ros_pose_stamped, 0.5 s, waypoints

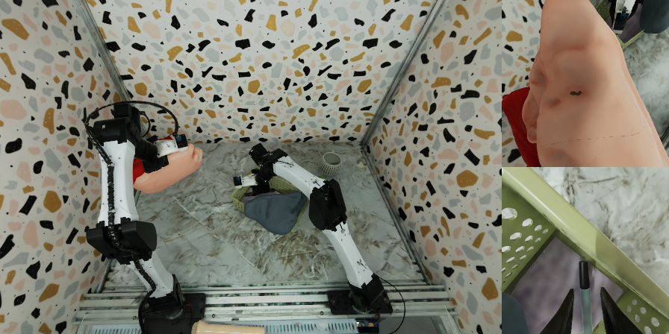R 424 36 48, 6 34 -94, 98 14 11, 36. L 371 324 309, 41 -25 -88, -88 -36 -31, 4. Camera -125 62 875, 64 -2 -77, -2 -100 0
right_pose: {position: {x: 0.4242, y: 0.0359, z: 0.0484}, orientation: {x: -0.637, y: -0.751, z: -0.149, w: 0.089}}
right_gripper: {position: 0.0359}
left_pose: {position: {x: 0.3708, y: 0.3242, z: 0.3091}, orientation: {x: -0.786, y: 0.566, z: -0.248, w: 0.020}}
left_gripper: {position: 0.0041}

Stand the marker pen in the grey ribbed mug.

right_pose: {position: {x: 0.4239, y: 0.0375, z: 0.0257}, orientation: {x: -0.643, y: -0.748, z: -0.137, w: 0.094}}
right_gripper: {position: 0.0313}
left_pose: {position: {x: 0.3710, y: 0.3241, z: 0.3090}, orientation: {x: -0.785, y: 0.567, z: -0.249, w: 0.020}}
left_gripper: {position: 0.0000}
